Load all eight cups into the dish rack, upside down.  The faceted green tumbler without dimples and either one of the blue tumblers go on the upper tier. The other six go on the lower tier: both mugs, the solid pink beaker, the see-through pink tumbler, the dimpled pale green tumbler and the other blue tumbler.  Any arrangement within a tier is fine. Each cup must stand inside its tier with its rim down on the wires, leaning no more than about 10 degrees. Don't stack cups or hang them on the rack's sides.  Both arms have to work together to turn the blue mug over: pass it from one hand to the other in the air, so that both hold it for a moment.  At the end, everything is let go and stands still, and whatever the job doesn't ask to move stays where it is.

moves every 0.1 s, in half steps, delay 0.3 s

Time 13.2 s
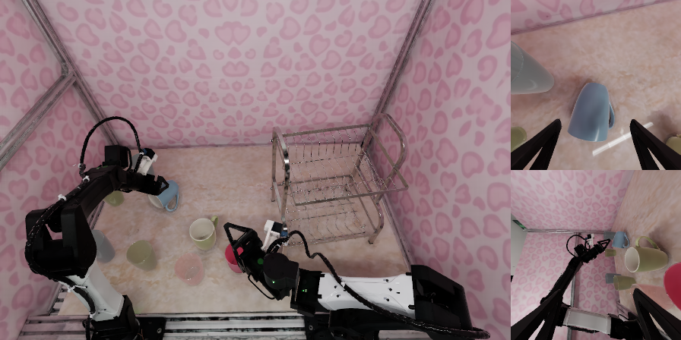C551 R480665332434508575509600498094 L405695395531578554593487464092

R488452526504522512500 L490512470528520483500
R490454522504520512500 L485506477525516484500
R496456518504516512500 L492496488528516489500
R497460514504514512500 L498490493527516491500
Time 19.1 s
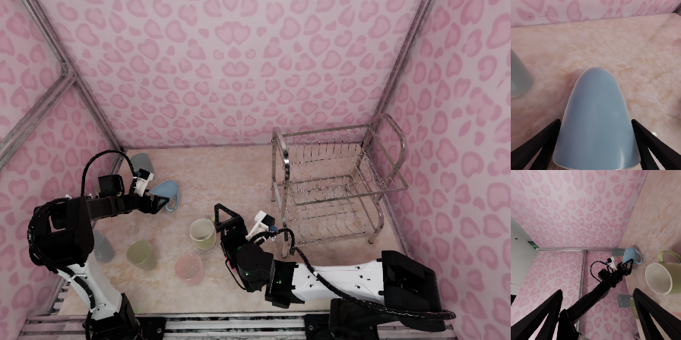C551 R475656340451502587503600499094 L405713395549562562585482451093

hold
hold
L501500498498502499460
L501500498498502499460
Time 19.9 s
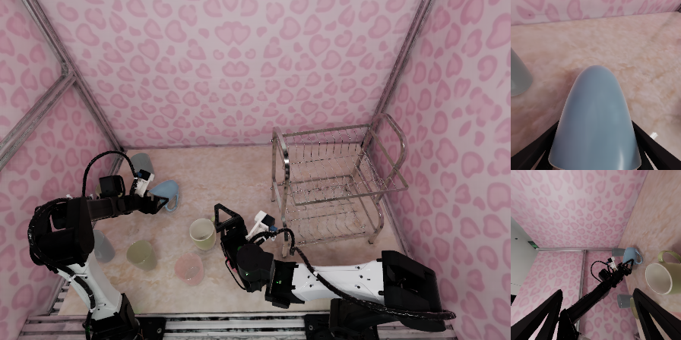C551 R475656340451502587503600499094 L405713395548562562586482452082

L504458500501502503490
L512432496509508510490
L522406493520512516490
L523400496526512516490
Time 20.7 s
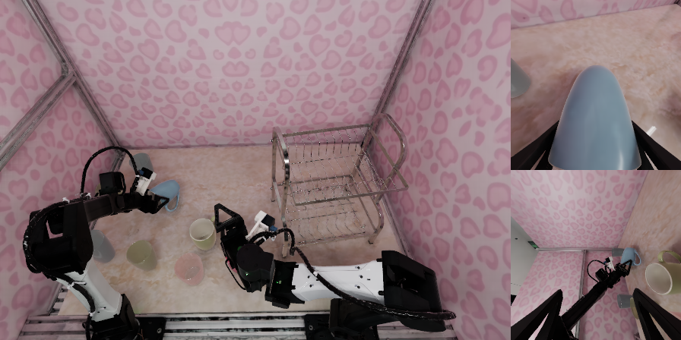C551 R475656340451502587503600499094 L408706392547564561584488448082

L539398500566522535490
L535394504569522537490
L536392507572520536490
L536390507574520536490
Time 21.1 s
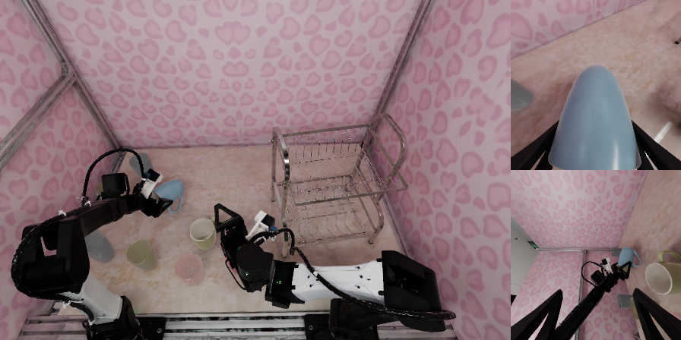C551 R475656340451502587503600499094 L415701387546563563579504439082

L537388505577520535490
L537386503577520535490
L537384503577520533490
L538380501580520532490
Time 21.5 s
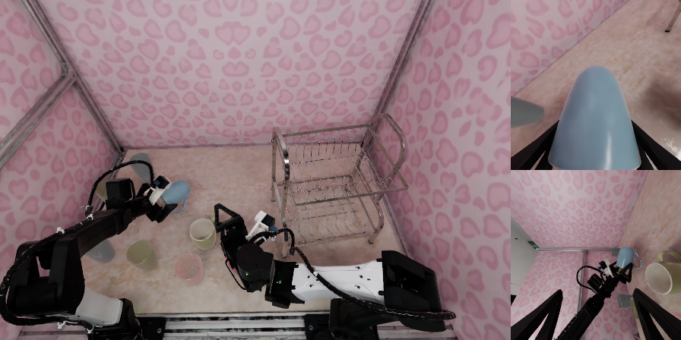C551 R475656340451502587503600499094 L421697383544557569569528433082

L537380499580518532490
L537378497580518530490
L538376495581516528490
L539372493581516528490
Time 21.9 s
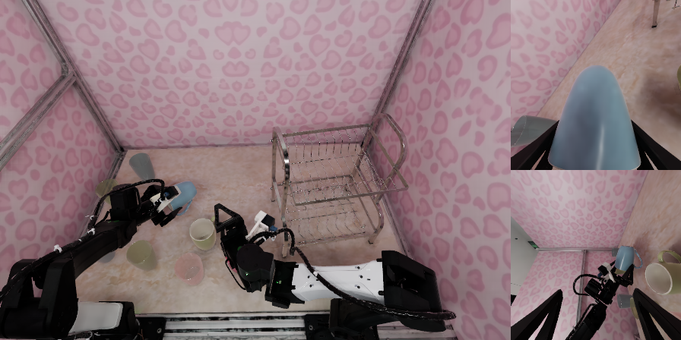C551 R475656340451502587503600499094 L428692378545549575554552433082

L540372490582516527490
R500500500502498501500 L541370488584516527490
L540372485584516525490
L541372481583514523490
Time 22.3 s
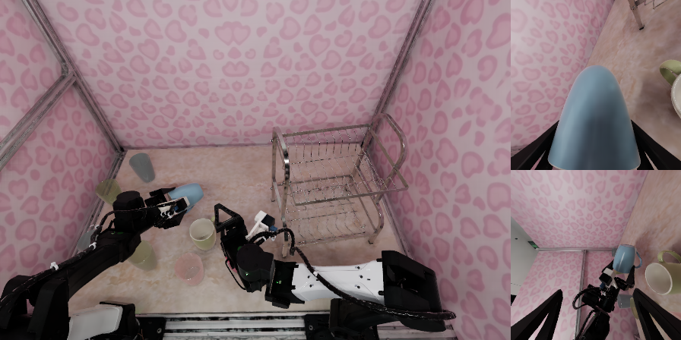C551 R475656340451502587503600499094 L436686373549538579534575443082

L540370479584514521490
L540366474585514519490
R504502501 L537364471585512517490
R504502501 L536362467586512515490
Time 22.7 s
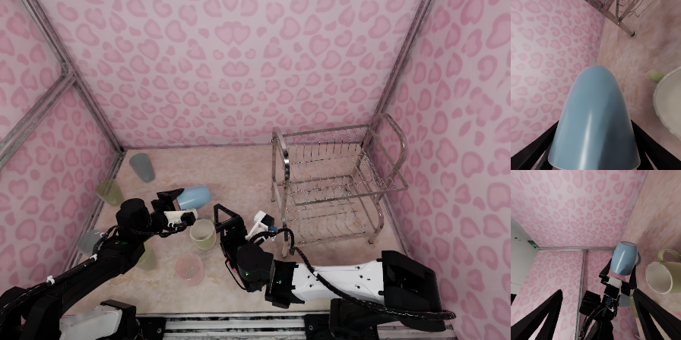C551 R475656339450502587502600499094 L444681369554528579514590458082

R504506501 L536364462587512513490
R502506501 L529366462584510510490
R502504501 L517376472571504503490
L512378474566502499490
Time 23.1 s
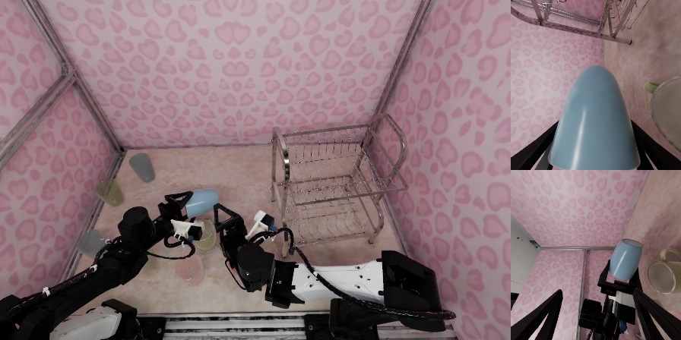C551 R475655339450501587501600500094 L450677364559519578499597477082

L509380476563500496490
L507384475560502493490
L505390476557500491490
L500390478552500487490
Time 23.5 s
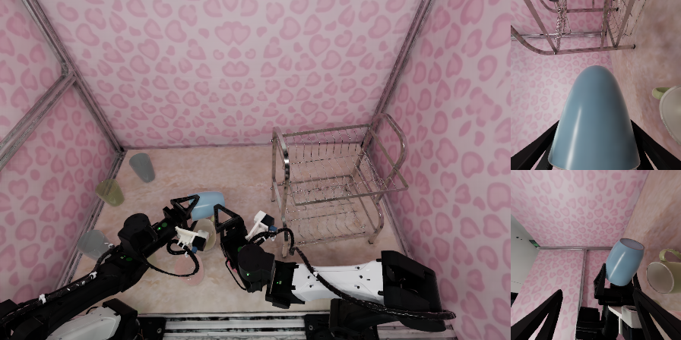C551 R475656339450501586502600500094 L456672359564510576487599498082

L500392478550500487490
L497390480549498484490
L498392478549500484490
L498394478547500483490
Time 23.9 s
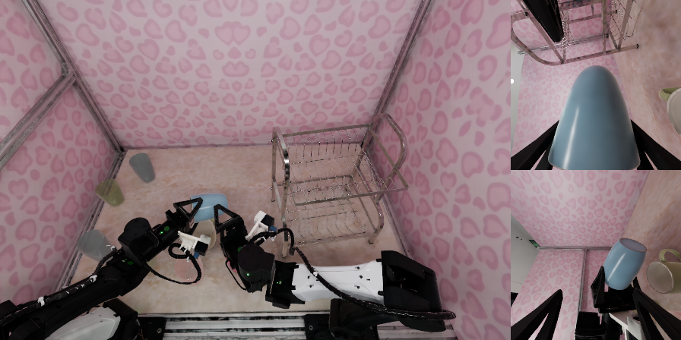C551 R475656339450501586502600500094 L458670356567506574482598509082

L494396483543498482490
L493398485539498481490
L490400488537496480490
L489402489534496478490
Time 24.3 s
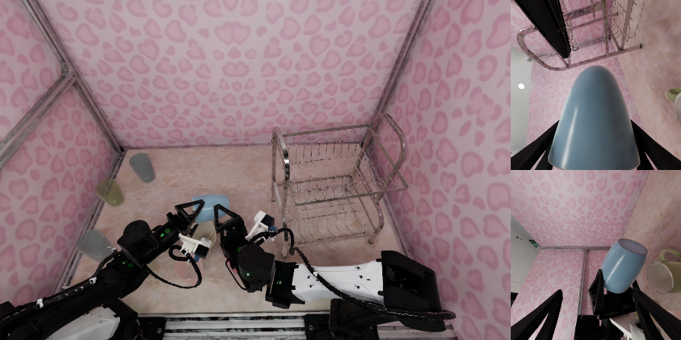C551 R475656339450501586502600500094 L460669355568503573479597515082

L488404491534496477490
L488404491533496476490
L488410491532496478490
L490424492526498482490
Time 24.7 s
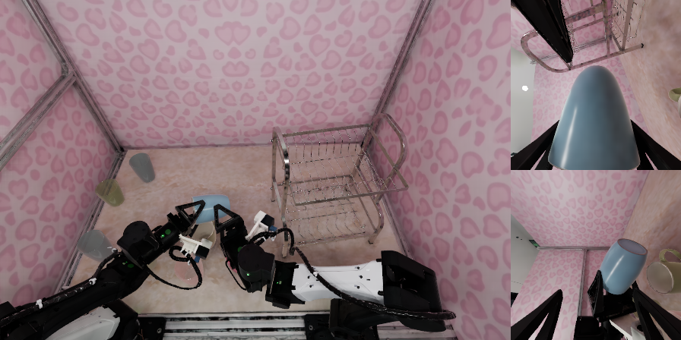C551 R475656339450501586502600500094 L460668354569502573479596518082

L494442493520500486490
L497462497512500490490
L498474499509500493490
L498482499507500494490
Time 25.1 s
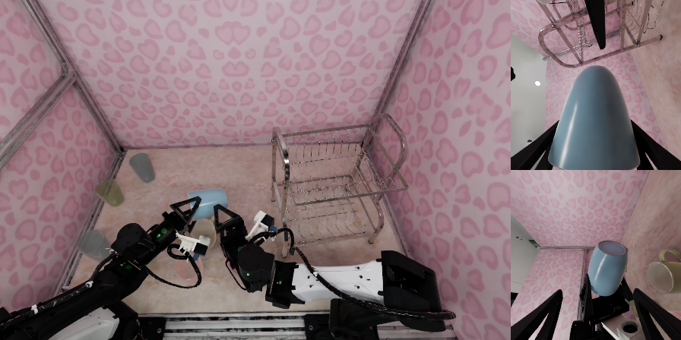C551 R475656339450501586502600500094 L459659353567490573484595527082

L500490500
hold
L501504503
L501508503
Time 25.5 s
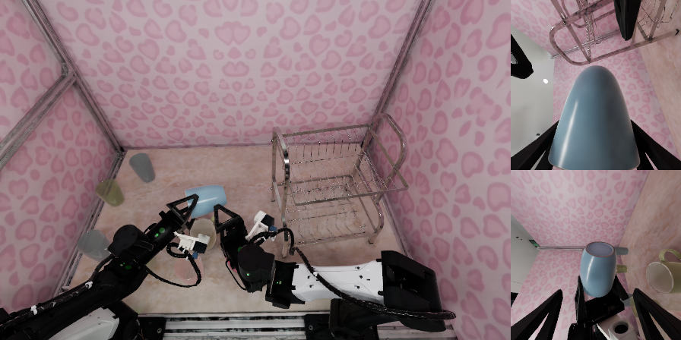C551 R475656339450501586502600500094 L458656353567484573488594532082

L501508503
L501506503
L499506502
L500504500
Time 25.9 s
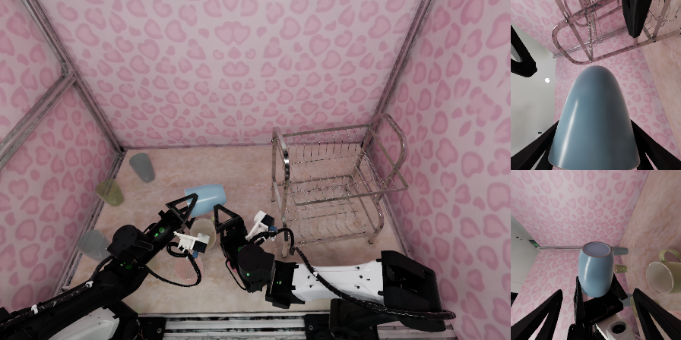C551 R475656339450501586502600500094 L459655353567483572488594532082

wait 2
R488500527498496506500
R476498553496494509500
R465498566495490513500
R460484545496488516500
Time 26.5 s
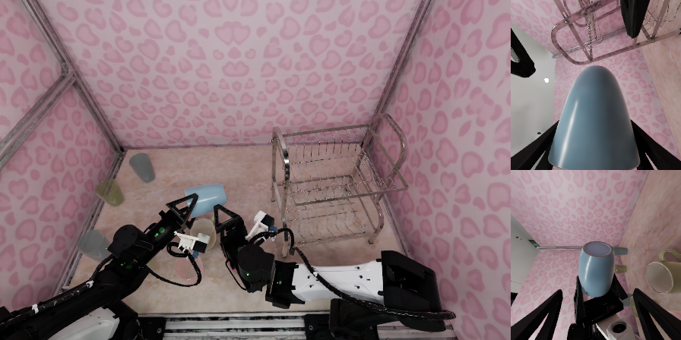C551 R475656340450501586502600500094 L459656353567484573488594532082

R456470531500488517500
R460462528502492518500
R461466530503494516500
R470470529503496514500
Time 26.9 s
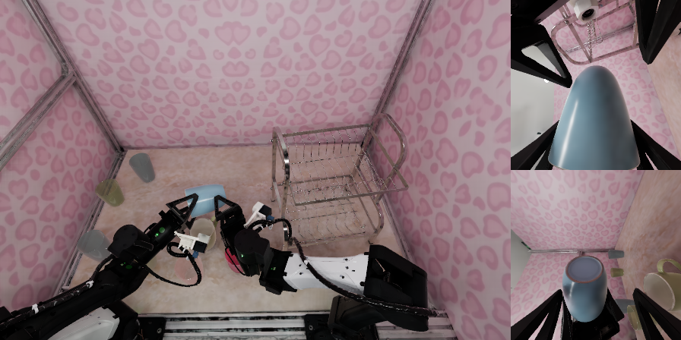C551 R473661349449505586504600496094 L459656353567484573488594532082

R474472524504496512500
R475472521504498512500 L501496498
R476472519504498512500 L501496498
R478472519504498512500 L501496498
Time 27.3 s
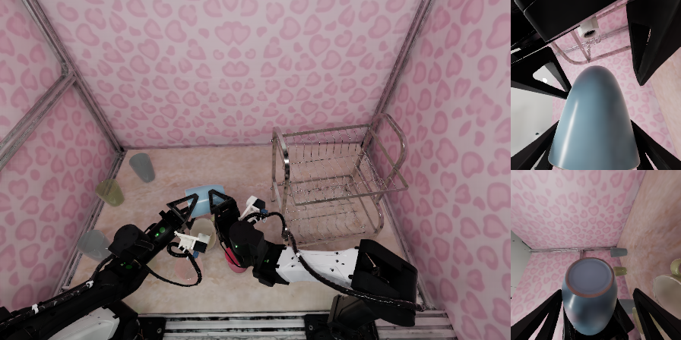C551 R469660353447505585502600495094 L458657353567485573487594530082

R480474520505498510500 L501496498
R480474518503498510500 L501496498
R482474513503498510500 L501496498
R486474508503498510500 L501496498
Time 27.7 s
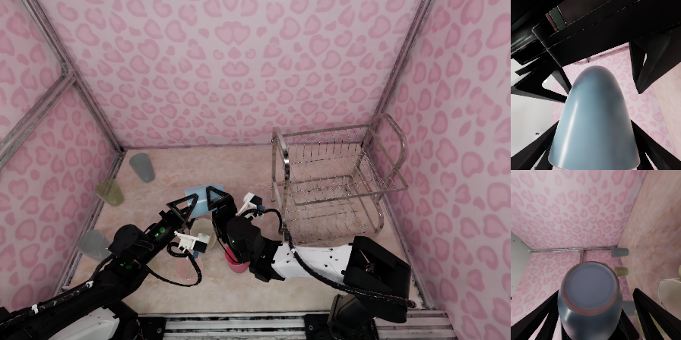C551 R467659356447505584501600495094 L458657353566486573487594530082

R487476506503500510500 L501496498
R490478505503500510500 L501496498
R490478505503500510500 L500496500
R490478505503500510500
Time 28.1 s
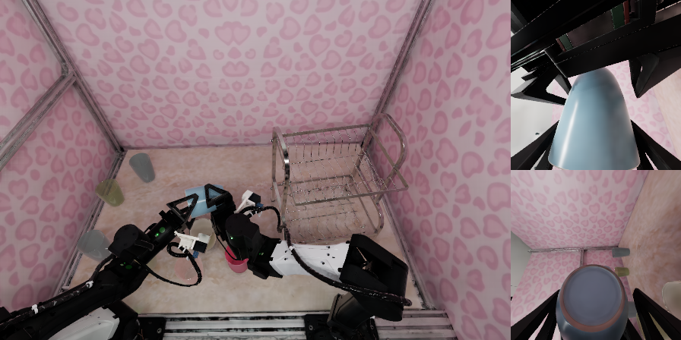C551 R466659357446504584501600496094 L458657353566486573487594530082

R492478505503500510500
R495482502504500508500
R497488501
R500494500
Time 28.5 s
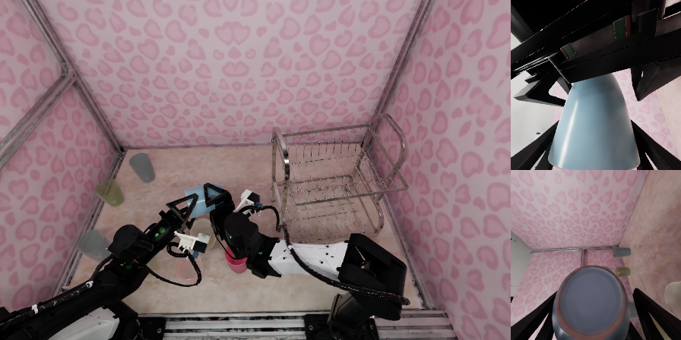C551 R465658358446503584499600496094 L458656353567484573488594531082

hold
hold
hold
hold
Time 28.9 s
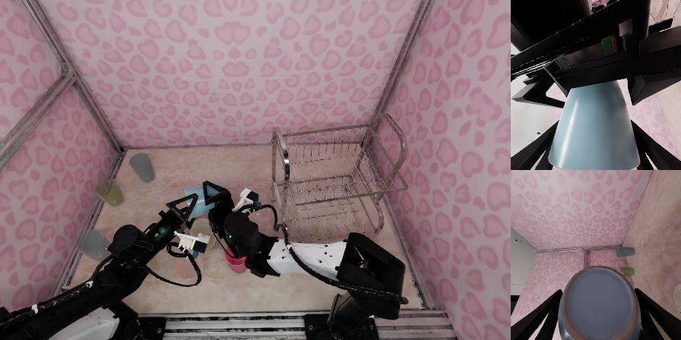C551 R465656358446501584496600497094 L459656353567484573488594531082

hold
R500502500498500499460
R500502500498500499460
R500500500500500500460
R500500500500500500460
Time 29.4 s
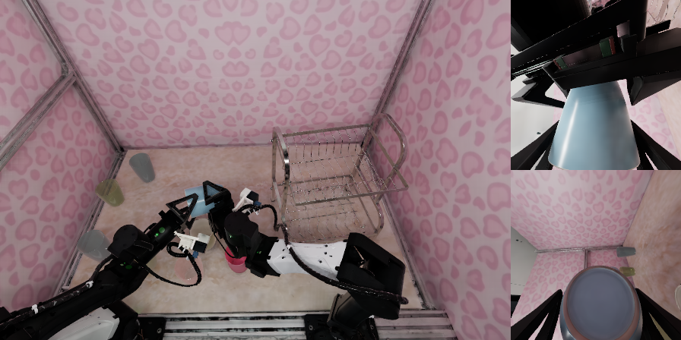C551 R465656358446501584497600497078 L458656353567484573488594532082

R500500500500500500460
hold
hold
hold
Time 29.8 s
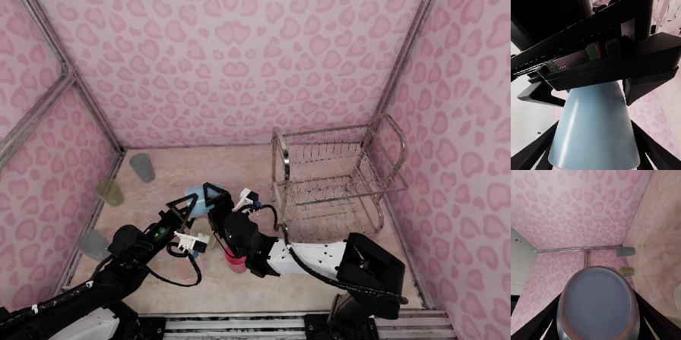C551 R465656358446501584496600497078 L459656353567484573488594532082

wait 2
L500502500497500501514
L500502500497500501511
L500504500497500501511
R501494498 L502506501
R501494498 L502506501
R501494498 L499506502
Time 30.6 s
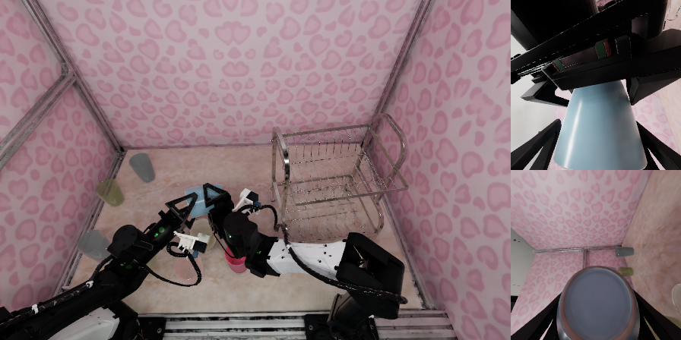C551 R465657358446502584497600496078 L458655353567483573488594532092

R502494501 L487508489
R502494501 L477510476
R504494501 L462516458
R509498505 L452524446
R516496497503506493490 L458534459482500496500
R520494486503506486490 L472542477467500490500
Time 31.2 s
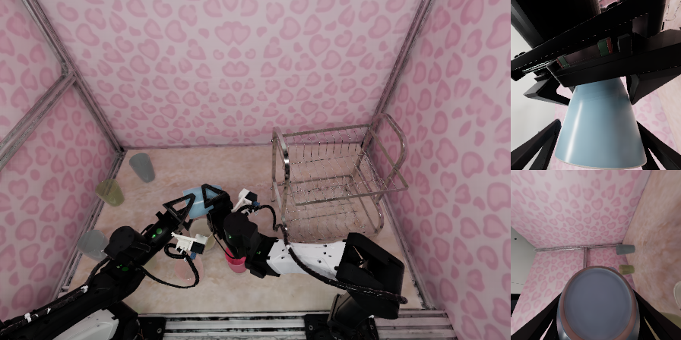C551 R463657357443501583496600496078 L456655351566484573488594532093

R527488463505504476490 L487550500453498482500
R531476439508498473490 L492566516442494483500
R537460418513492471490 L495572526436490482500
R542458411515490467490 L489560528437484481500
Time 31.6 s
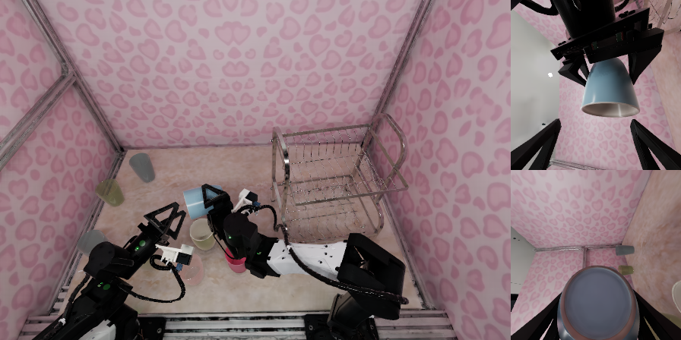C551 R465657357445503584500600496078 L449652344564480574493595531093

R535474436512492474490 L492550521452486486500
R539492442512494468490 L492554522450484485500
R545504442512492462490 L492562522446484484500
R555508433512490456490 L492562522441482482500
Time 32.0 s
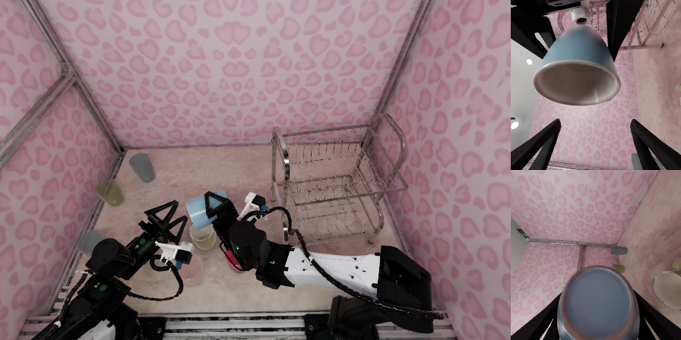C551 R471649345444505582515599503078 L448657346560492580504600507093

R563498434516488457490 L490560522441480480500
R568502444518490458490 L489560517441478480500
R570514451517490455490 L491564514439478479500
R569528458516490451490 L491566512439476479500
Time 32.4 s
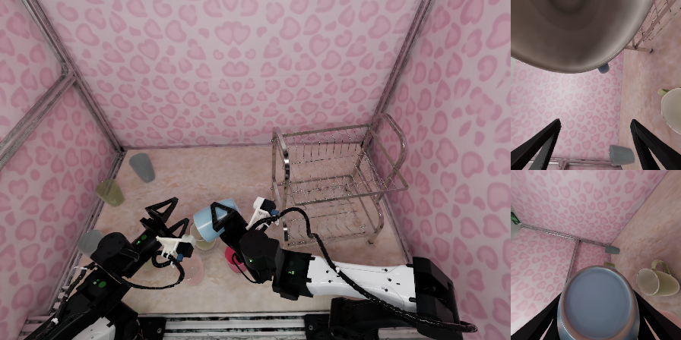C551 R479648336442510581532594511078 L447661348555504584514598486093

R570532462516490451490 L490566509439476479500
R570536468516490451490 L492566505441474480500
R569540475517490449490 L490564503441474480500
R571546482517490449490 L494562500441474480500
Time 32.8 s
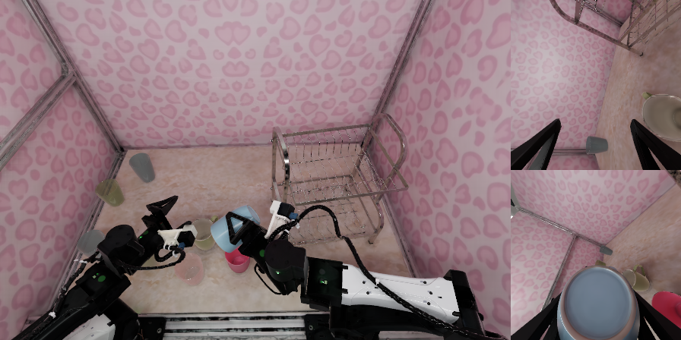C551 R489647331441513580546587520078 L447665350549517585526591467093

R571550486515490448490 L493562497441474480500
R572554495513490447490 L496562494443474481500
R572556501512490447490 L497564490442474483500
R570560507509490448490 L499562487444474483500
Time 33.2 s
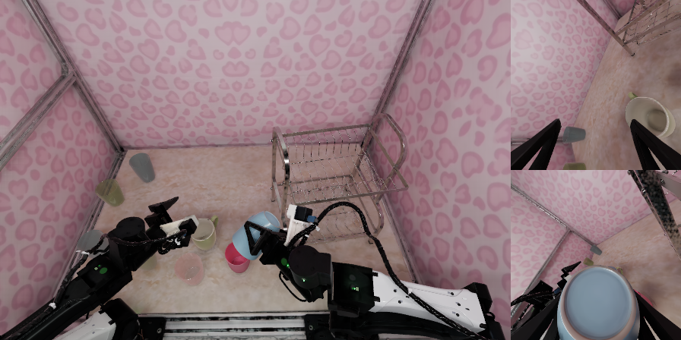C551 R502649328442518580562573529078 L447669351544532584541576450093

R566562508506490449490 L497558486446474484500
R540556500502488460490 L493552485457478490500
R535556498501486462490 L494552483457478490500
R534554500503486463490 L496550482455476489500
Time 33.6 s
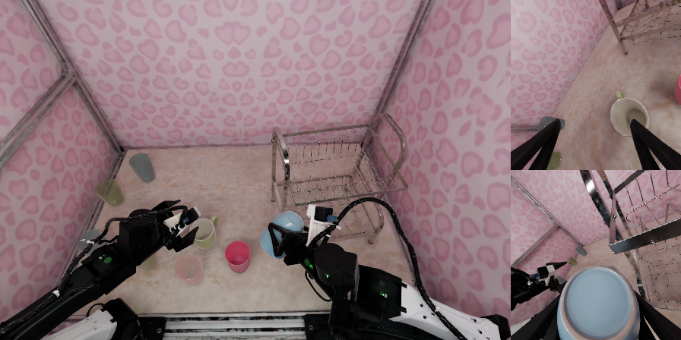C551 R519654331451525584579553530078 L449675351539550578556554437093

R523542500504488474490 L497544484462482494500
R525540501506490472490 L496546482460480493500
R522538504511488472490 L496550477456478492500
R536540513513496471490 L499552474450474490500
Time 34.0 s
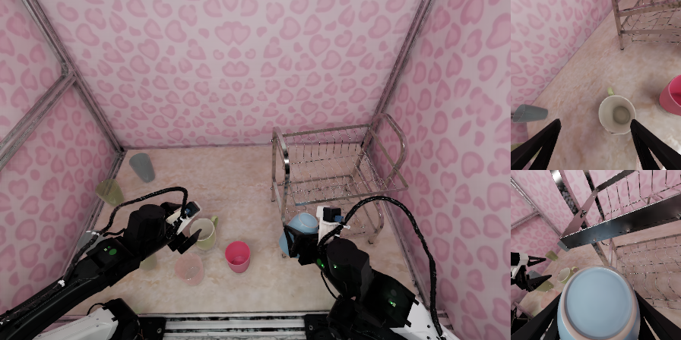C551 R529661333460532586588538528078 L449678351536558573565540436093

R533536515515496471490 L500552472452474491500
R512524509513490477490 L498548471457478495500
R502514507513486482490 L496544471461482496500
R497504507514488486490 L495542473465484497500
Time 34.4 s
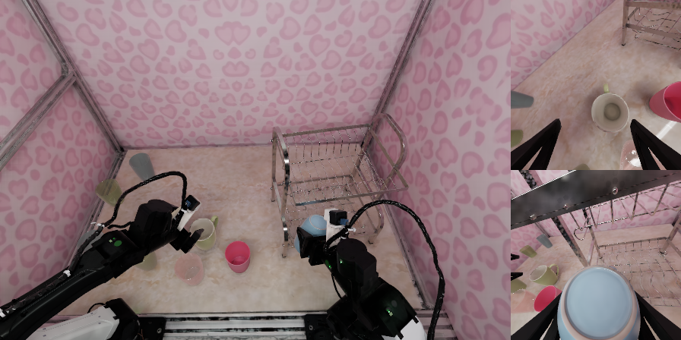C551 R538668336471535589595522523078 L450681350533567567575524439093

R498500510514490490490 L495540473468486501500
R496494511515490493490 L495538474471488502500
R492488510516490497490 L494536476475492503500
R492482510517492500490 L493534478477494504500
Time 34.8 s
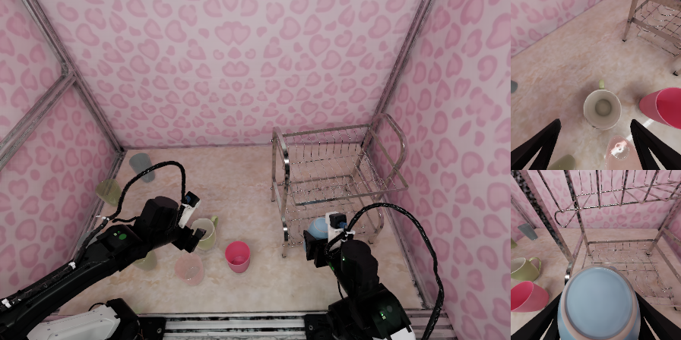C551 R543674337476537590597509522078 L450683349531573560582511444093

R489480511517492500490 L493534478477494504500
R493482512517492500490 L493532478476492506500
R495482513517494500490 L493532478474492505500
R491480512516494502490 L493532478478494507500
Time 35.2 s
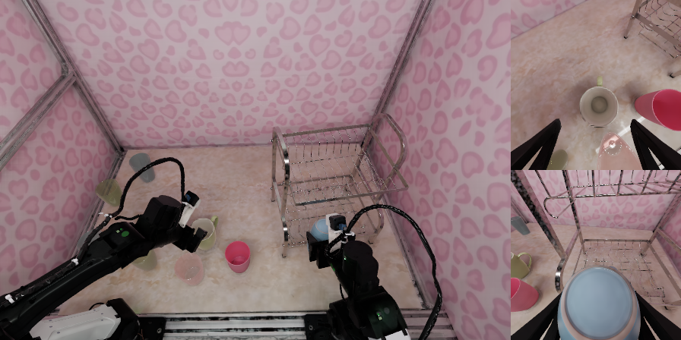C551 R545676338479538590598502522078 L451684348530577557585505448093

R484476509516490504490 L491532478482498508500
R480474507515490506490 L489530479486500510500
R480474507514490508490 L491528479486502510500
R480474507514490508490 L490528481488502508500
